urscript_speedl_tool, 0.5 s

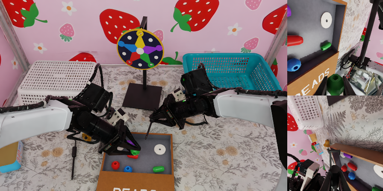R 35 594 462, -79 60 17, 54 79 -29, 14. L -32 594 344, 77 61 -15, 63 -77 9, 26. Camera 714, 0 73 69, 100 0 0

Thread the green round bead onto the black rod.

speedl(in_tool([-0.001, -0.001, 0.003, 0.00, 0.00, 0.00]), a=5) # right
rq_move(255) # right
speedl(in_tool([0.026, 0.002, 0.002, -0.05, -0.01, 0.01]), a=5) # left
rq_move(203) # left
